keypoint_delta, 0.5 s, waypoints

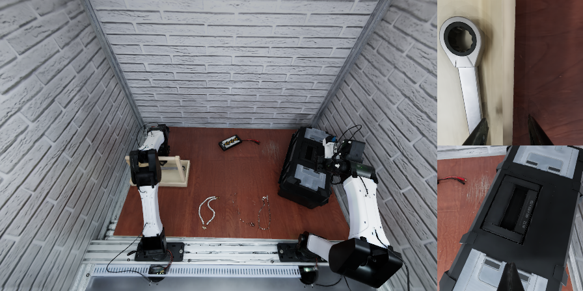R 451 644 429, 6 75 65, 100 0 -9, 0. L -315 861 574, -20 98 -2, 1 2 100, 42. Camera 891, 1 78 63, 100 -1 0

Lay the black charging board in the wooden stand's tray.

R500500500 L517444502516502522495501487
